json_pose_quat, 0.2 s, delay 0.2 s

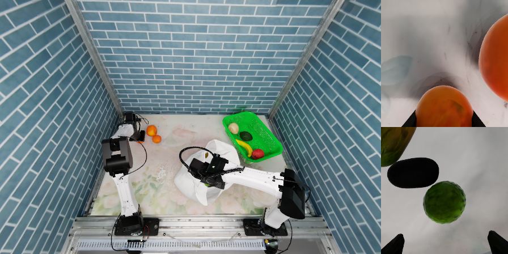R 196 -47 113, 32 -10 -94, -30 -95 0, 94. L 497 390 28, 36 0 -93, -1 -100 0, 50. Camera -111 74 889, 64 -2 -77, 0 -100 2
{"right": {"position": [0.196, -0.047, 0.113], "rotation": [0.026, 0.974, -0.151, 0.169], "gripper": 0.094}, "left": {"position": [0.497, 0.390, 0.028], "rotation": [0.002, -0.983, 0.003, -0.183], "gripper": 0.050}}

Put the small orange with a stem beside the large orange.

{"right": {"position": [0.196, -0.047, 0.111], "rotation": [0.026, 0.974, -0.151, 0.167]}, "left": {"position": [0.498, 0.390, 0.030], "rotation": [0.003, -0.983, 0.002, -0.185], "gripper": 0.015}}
